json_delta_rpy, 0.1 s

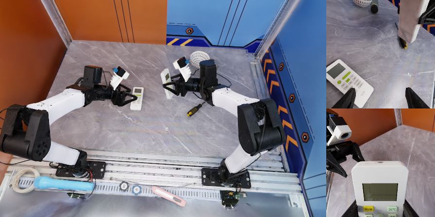R 356 -43 179, 28 91 -31, 88 -37 -30, 52. L 311 122 138, 33 -80 -51, -77 -54 34, 70. Camera -162 -40 842, 50 2 -86, 6 -100 1

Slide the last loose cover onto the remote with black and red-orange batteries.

{"right": {"position": {"x": 0.7, "y": 1.7, "z": -6.1}, "rotation": {"roll": -2.4, "pitch": 2.1, "yaw": -2.3}, "grip": 0.13}, "left": {"position": {"x": -2.2, "y": 6.8, "z": -2.3}, "rotation": {"roll": 2.3, "pitch": 2.1, "yaw": 2.2}, "grip": 0.76}}
